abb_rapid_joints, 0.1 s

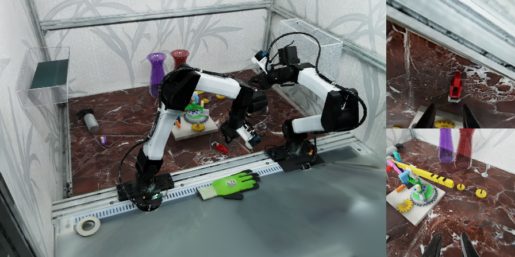R joints -2 39 38 -32 -33 -21, 246 -224 220, 71 52 -47, 59 -81 1, 23. L joints -83 114 89 -66 -13 69, 82 -61 74, 21 4 -98, -46 89 -7, 31. Camera -805 397 861, 76 -26 -60, -32 -95 0
T_ROB_R: MoveAbsJ [-1.9,39.4,37.6,-31.7,-32.9,-20.7], vmax, fine, tool0;
T_ROB_R: g_MoveTo 22.8;
T_ROB_L: MoveAbsJ [-82.7,113.7,89.3,-65.8,-13.1,69.4], vmax, fine, tool0;
T_ROB_L: g_MoveTo 31.4;

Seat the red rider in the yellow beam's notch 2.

T_ROB_R: MoveAbsJ [-1.9,39.4,37.6,-31.7,-32.8,-20.7], vmax, fine, tool0;
T_ROB_R: g_MoveTo 22.7;
T_ROB_L: MoveAbsJ [-83.9,115.8,88.9,-67.1,-14.6,70.8], vmax, fine, tool0;
T_ROB_L: g_MoveTo 32.0;
